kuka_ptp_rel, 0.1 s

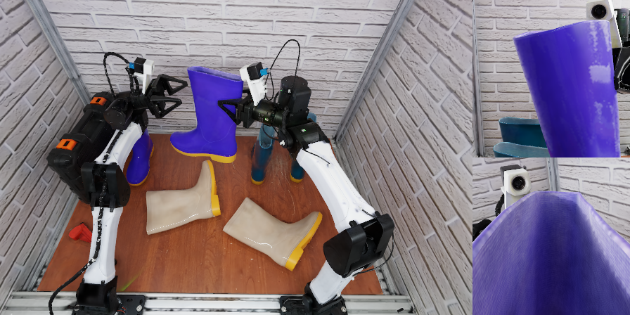R joints 20 97 104 -11 -41 3, 423 -32 466, 48 88 -5, 87 -48 -10, 51. L joints -4 145 143 85 76 -85, 485 108 440, -4 -97 24, -100 5 3, 89. Camera -111 -42 868, 64 -3 -77, 0 -100 4

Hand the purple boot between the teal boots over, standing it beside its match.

R: PTP_REL {A1 -1.65, A2 2.33, A3 1.55, A4 2.27, A5 -3.31, A6 1.61}
R: GRIP(10.0)
L: GRIP(89.8)
